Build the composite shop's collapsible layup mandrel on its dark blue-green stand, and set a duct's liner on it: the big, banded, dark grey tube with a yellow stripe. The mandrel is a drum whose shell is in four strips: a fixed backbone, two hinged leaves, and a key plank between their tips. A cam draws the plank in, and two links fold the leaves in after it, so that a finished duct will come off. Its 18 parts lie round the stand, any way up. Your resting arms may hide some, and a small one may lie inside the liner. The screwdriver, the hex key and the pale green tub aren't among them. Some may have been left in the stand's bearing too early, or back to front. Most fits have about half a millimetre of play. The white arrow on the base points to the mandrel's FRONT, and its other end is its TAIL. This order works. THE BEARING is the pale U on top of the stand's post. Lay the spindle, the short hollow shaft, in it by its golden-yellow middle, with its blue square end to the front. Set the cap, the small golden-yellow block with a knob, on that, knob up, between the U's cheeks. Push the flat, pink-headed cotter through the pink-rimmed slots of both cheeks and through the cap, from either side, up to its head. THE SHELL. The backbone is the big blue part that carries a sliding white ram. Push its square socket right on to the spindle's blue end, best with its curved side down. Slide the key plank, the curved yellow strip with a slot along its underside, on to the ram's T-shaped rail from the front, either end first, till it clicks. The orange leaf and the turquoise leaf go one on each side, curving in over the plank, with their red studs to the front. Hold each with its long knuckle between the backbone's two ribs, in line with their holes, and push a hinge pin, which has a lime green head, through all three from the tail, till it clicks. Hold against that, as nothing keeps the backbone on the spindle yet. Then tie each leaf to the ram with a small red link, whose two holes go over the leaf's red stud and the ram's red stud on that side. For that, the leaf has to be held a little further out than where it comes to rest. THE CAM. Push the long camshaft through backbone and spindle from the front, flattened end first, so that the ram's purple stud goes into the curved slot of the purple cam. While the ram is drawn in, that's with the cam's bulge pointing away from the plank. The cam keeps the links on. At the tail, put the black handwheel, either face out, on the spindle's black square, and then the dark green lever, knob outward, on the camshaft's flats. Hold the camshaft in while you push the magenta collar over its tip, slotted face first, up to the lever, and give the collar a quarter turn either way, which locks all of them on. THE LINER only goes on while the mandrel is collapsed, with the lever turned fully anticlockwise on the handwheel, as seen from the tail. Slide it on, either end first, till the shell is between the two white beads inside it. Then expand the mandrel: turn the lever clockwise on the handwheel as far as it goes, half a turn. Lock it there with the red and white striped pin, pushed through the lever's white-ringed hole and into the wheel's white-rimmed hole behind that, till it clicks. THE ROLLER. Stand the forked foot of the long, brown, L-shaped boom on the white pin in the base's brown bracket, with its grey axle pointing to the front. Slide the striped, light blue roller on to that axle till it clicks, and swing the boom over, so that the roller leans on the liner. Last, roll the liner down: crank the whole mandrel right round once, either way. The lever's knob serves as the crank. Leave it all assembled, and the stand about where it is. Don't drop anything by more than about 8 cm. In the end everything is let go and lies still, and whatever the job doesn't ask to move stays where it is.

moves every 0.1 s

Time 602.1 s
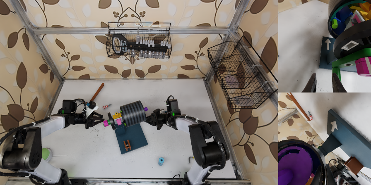C552 R503702356411542519522575437006 L446701357584547528539482410023

R500502499 L504494500502502497500
L503495500502502498500
L503497499
L502498499
hold
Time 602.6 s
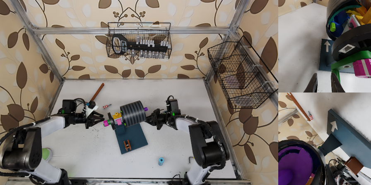C552 R503702356411542519522575437006 L446700358585544527538483409021

L501499501503500499500
L501497503506500498500
L500499502508500497500
L500501499507500497500
L499502498506500497500
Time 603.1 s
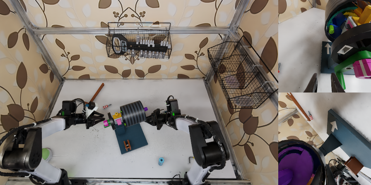C552 R503702356411542519522575437006 L447700358587540529536490407021

L498501500505500497500
L498501500505499497500
L498502500505499497500
L498504499504499497500
L497503500504499497500
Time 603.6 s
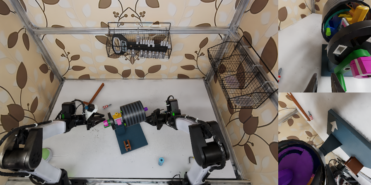C552 R503702356411542519522575437006 L448699357589534531534497406021

L496504501504498497500
L496505501503498497500
L496507501502498497500
L496506501502498497500
L496508500501498498500
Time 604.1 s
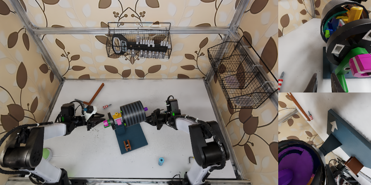C552 R503702356411542519522574437006 L448699357590529532533503406021

L495509499500498498500
L496509499499498498495
L496508499498497499495
L496507500497497499495
L496506500497497500495
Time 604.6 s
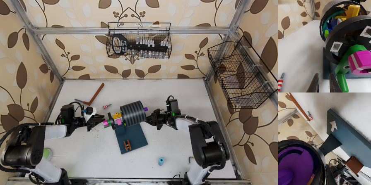C552 R503703356411542519521574436006 L448700357591526533533505406014

L496506500496497500495
L496507500496498500495
L496507500496498500495
L497506500497498500495
L499504500
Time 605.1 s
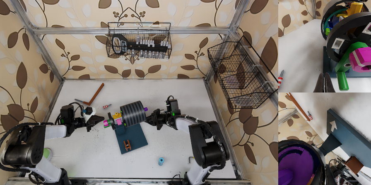C552 R503703356411542519521574436006 L447701357590527533534501406000

L500502500
hold
hold
L501501503
L503501505
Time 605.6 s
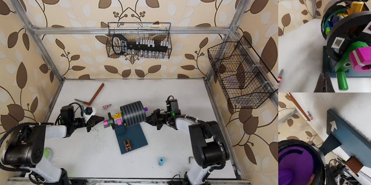C552 R503703356411542519521574436006 L447701357590527534535501406000

L504501505
L505500505
L504495506
L503491507
L501487508
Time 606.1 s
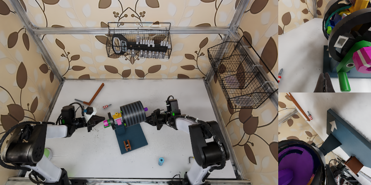C552 R503703356411542519522574436006 L447702358590527534536500407000

L500483509503501500500
L500481508
L500479507
L501476505
L501474504503502500500
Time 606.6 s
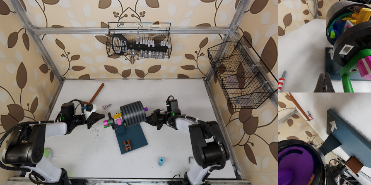C552 R503703356411542519522574436006 L447699360590528534536499407000

L501473502503502500500
L501473501503502500500
L501474499503502500500
L501474499503502500500
L502473498504502500500
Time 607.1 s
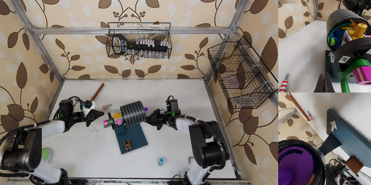C552 R503703356411542519522574436006 L447693361590528534536498407000

L502472498505502500500
L502476498505502500500
L502480499505502500500
L502485500505502500500
L502486500505502500500
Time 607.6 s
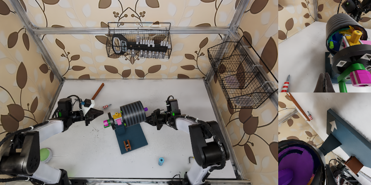C552 R503703356411542519522574436006 L447690360590528534536498407000

L502486500505502500500
L502486500505502500500
L502487500505502500500
L501490500504502499500
L501495499
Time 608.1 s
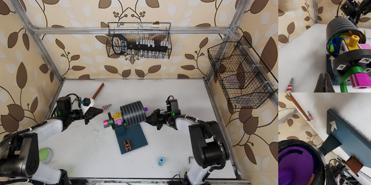C552 R503703356411542519522574436006 L447686361590527534535503406000

hold
hold
hold
hold
hold
L493508497501500500535
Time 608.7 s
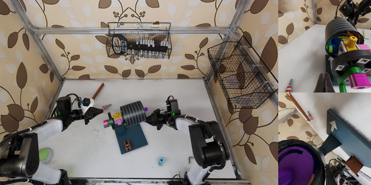C552 R503703356411542519522574436006 L448686360591526533533503406007

L486515493502501501535
L484523489502500501521
L486531485
L494537481
L498536482499500500500
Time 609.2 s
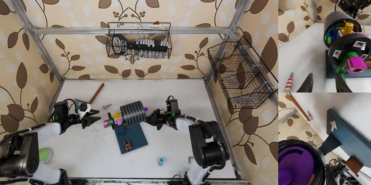C552 R503703356411542519522574436006 L443692357591525534534506406035

L501535482
L501532483498499500500
L501526486
L501522489
L501520490497499500500
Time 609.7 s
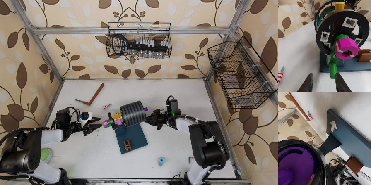C552 R503703356411542519522574436006 L443701351591525534534506406035

L501519491496499500500
L501518491495499500500
L501518491495499500500
L501518490494499500500
L501518490494499500500
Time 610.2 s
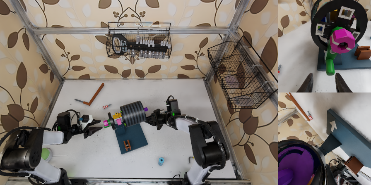C552 R503703356411542519522574436006 L443704349591525534534506406035

L501517491494499500500
L501515492494499500500
L501513493495499500500
L501511494495499500500
L501511494494499500500
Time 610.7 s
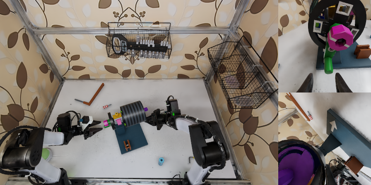C552 R503703356411542519522574436006 L443705348591525534534507406035

L501511494494499500500
L501511494494499500500
L501510495495499500500
L500507498496499500500
L500503500
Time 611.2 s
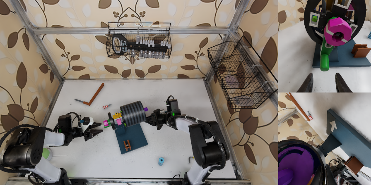C552 R503703356411542519522574436006 L444708347591526533534502406035

hold
hold
hold
L504499504501498501495
L509499508501497501495
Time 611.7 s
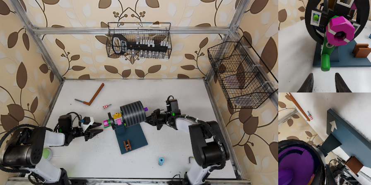C552 R503703356411542519522574436006 L445708347590527534535501406033

L513499509501498501494
L513500510501497500494
L513501508500498500494
L514501506500499500500
L509500505500499500494
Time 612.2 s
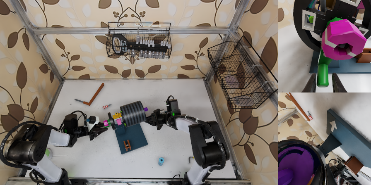C552 R503703356411542519522574436006 L451709348590528533534500406024

L504499505501499500495
L500498505501499500494
L499498504501499500494
L499498504501499500494
L499498504501499500494
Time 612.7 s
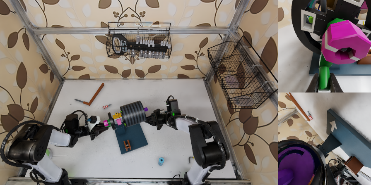C552 R503703356411542519522574436006 L452709349590528534535500406017

L499498503501500500495
L500498503501500500495
L498497507501500501507
L497495511
L496493514
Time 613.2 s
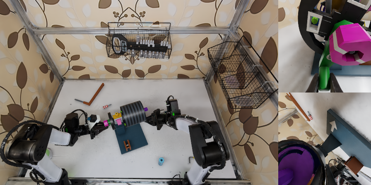C552 R503703356412542519522574436006 L451709351589528535536500407017

L496492515502500501500
L496490514
L496489513
L496486513
L496483514502501500500
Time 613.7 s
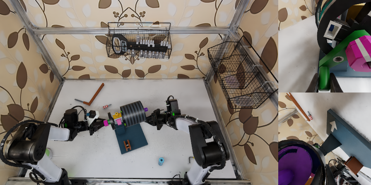C552 R503703356412542519522574437006 L450706355590529534536498407017

L496480514503501500500
L496477514504501500500
L497475512505501501500
L497472511505500501500
L498471509505500501500
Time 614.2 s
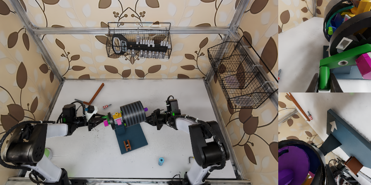C552 R503703356412542519522574437006 L448701359590529533535497407017

L498471507505500500500
L499472505504501500500
L500471503504501500500
L501469502504502500500
L502467500505502500500
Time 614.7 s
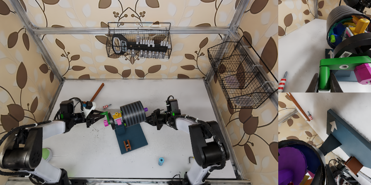C552 R503703356412542519522574437006 L447695360589529534536497407017

L503466498506502499500
L504465497507502499500
L504471497506502499500
L504478498505502499500
L504484499504502499500
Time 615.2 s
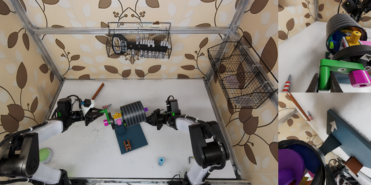C552 R503703356412542519522574437006 L447689360589529535536500407017

L504486499504502499500
L504485499504502499500
L504486499504502499500
L504486499504502499500
L504488500504502499500
L503490501503502499500
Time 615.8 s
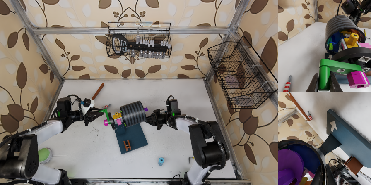C552 R503703356412543519522574437006 L447688360589528535536500407017

L503492501503502499500
L503492501503502499500
L502493501503502499500
L502493501503502499500
L502494501503502499500
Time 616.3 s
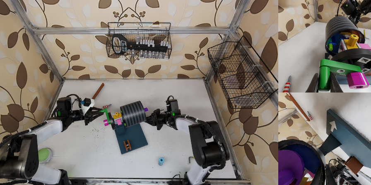C552 R503703356412543519522574436006 L447687360590529534536499407017

L502494501504501499500
L502494501504501499500
L502494501504501499500
L502494501504501499500
L502494501504502499500
L502495501504502500500
L502495501504502500500
L502495501504501500500
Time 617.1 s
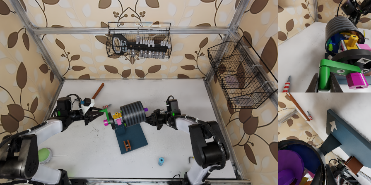C552 R503703356412543519522574436006 L447687360590529534536499407017

L502495501504501499500
L502495501504501500500
L503490497503502499500
L504486493
L506482490502502499500
L506481488
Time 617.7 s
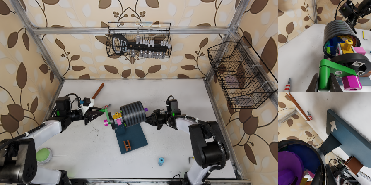C552 R503703356412543519522574436006 L448683358590528534535501406017

L506484487
L506487486
L506489484
L506490483499500500500
L506493482
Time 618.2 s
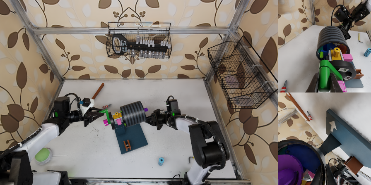C552 R503703356412543519522574436006 L451677352590528533535499406017

L506495481
L506497481
L506498480
L506500480
L506501479
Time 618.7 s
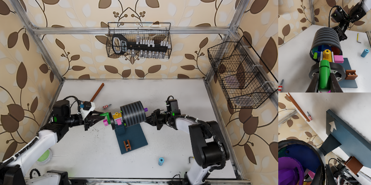C552 R503703356412543519522573436006 L453676346589529535536500407017

L505503482
L505504483
L504505485
L504506486
L503506488501502499500
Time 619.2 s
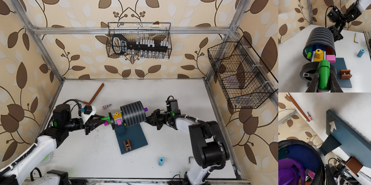C552 R503703356412543519522573436006 L455676341589529534536499407017

L503507489
L502506490
L502507489
L503508488
L503509488
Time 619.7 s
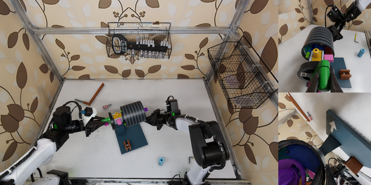C552 R503703356412543519522573436006 L456677340589529536537501407017

L502508489499503499500
L502508489498504499500
L502508489498504499500
L502508489498504499500
L502508489498504499500
L502508489498504499500
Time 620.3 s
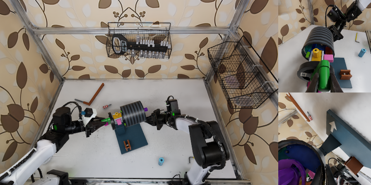C552 R503703356412543519522574436006 L456677340588529537538502408017

L502508490498504499500
L502507491497504499500
L502506492497504499500
L502506493497504499500
L502505494497503499500
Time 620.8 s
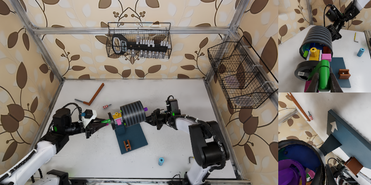C552 R503703356412543520522575437006 L456678338589528535537502407017

L501504496498503499500
L501503497
L500502498
L500502499
hold
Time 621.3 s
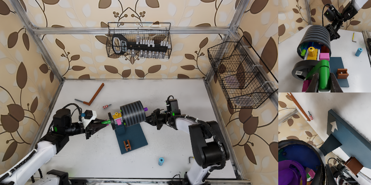C552 R503703356412542520522575437006 L456678337590528534535500406017

hold
hold
hold
hold
R500501499499500500514 L500500500500499501490
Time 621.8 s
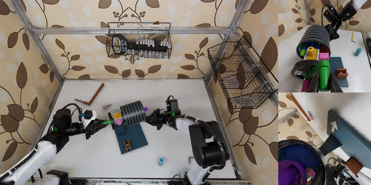C552 R503702356411542519522575437007 L456678337590528533534500406016

R501501499499500500508 L500500501
R503501500499500499505 L500500501501498500514
R508506501499501497500 L499499503501498501510
R510505501499501497500 L494501498500499501507
R512507502499501496500 L487503496500498502500
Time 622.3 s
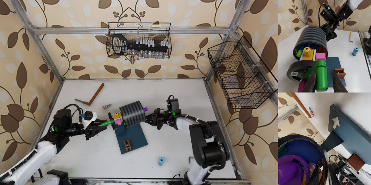C552 R503700355409539517520575437014 L457678336591527530531500405027

R516506502499501495500 L479500493
R519507501499502494500 L475498491
R519509501499503494500 L479499492
R520509501499504493500 L482498494498499501500
R519509502499504493500 L483498499498497502500
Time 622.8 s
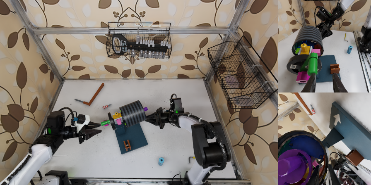C552 R506698355408536514519575437014 L451677330593525526527499404026

R520510503500505492500 L480498507500493503500
R519511504500505492500 L481498509501492505500
R519511504500506491500 L482499510501491505500
R515518499496505491500 L482499511501491506500
R514528493492505490500 L482500511500491506500
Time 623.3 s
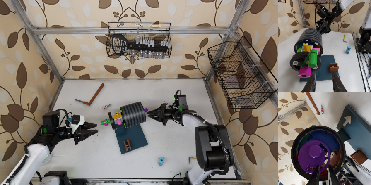C552 R509691358407532519517582445014 L447675329594523526527499404026

R515532492490505490500 L482500511500491506500
R513533492489505489500 L485502511500491506500
R511533492489505489500 L488505511499492506500
R509533491489505489500 L490505512499492506500
R509534491489505490500 L490505513499492506500
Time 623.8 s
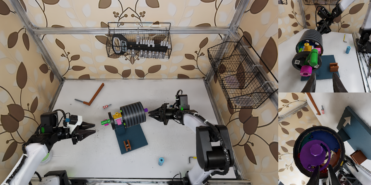C552 R510691358407532519516582445014 L446674329594522527527500404026

R509534491488505490500 L489505513499491506500
R509535491488505489500 L489505513499491506500
R509534492488505490500 L491505513499492506500
R509532493489505490500 L493506511499493506500
R507527494490504492500 L495507508499494505500
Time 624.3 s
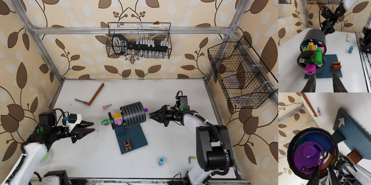C552 R512694357409537519519579442014 L444674331592524531531501405026

R506522496492503494500 L496507506498496504500
R504515499495502496500 L497505504498497503500
R502508500497502498500 L498503502
R500502501
R499499501
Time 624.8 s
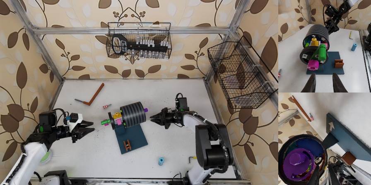C552 R513699356412543519522574436014 L443676332590528533535500406026

R499497501 L501498499
R499497501 L501498499
R499497501
R499497501
R499497500
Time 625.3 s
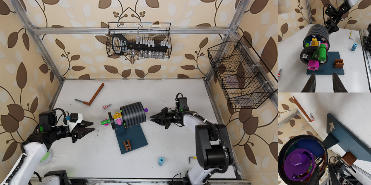C552 R513699356412542520521574436014 L443675332590528533535500406026

R499498500
R499498499
R499498499
L498507512502500502500
R499498499 L495515525502499504500
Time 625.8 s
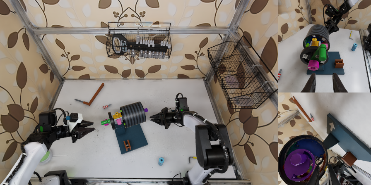C552 R513699356412542520521574436014 L443676333590528533535500406026

R500498500 L492522537503498506500
R500498500 L493519531504498506500
R500498500 L493520532504498507506
L492517533506498507506
L492523539503498507500
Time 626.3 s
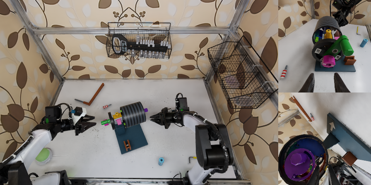C552 R513699356411542520521574436014 L441684345588534534536500407031

L491529539501497507505
L491528539501497507505
L492526539502497506500
L492527540502498506500
L492529539502497506500
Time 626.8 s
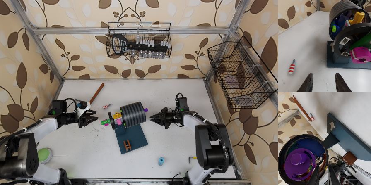C552 R513699356411542519521574436014 L438695359584540535539499408035

L492529538502497506500
L492530537502497506505
L492531538501497505505
L493531537501497505500
L493532536500497505500
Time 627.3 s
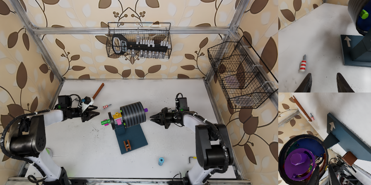C552 R513699356411542519521574436014 L435706374581545538542500409040

L494532534500497504500
L495531532500497504500
L497525522499498503500
L498522518499498502500
L499520516
